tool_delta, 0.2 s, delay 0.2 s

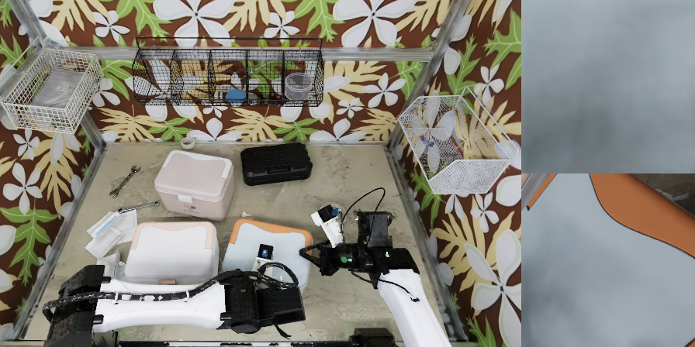R 107 707 315, -79 53 30, 59 58 56, 0. L 1 746 242, 11 84 53, 98 0 -22, 42. Camera 876, 0 78 63, 100 0 0

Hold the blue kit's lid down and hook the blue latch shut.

R488510502494495504500 L502501501500501499492
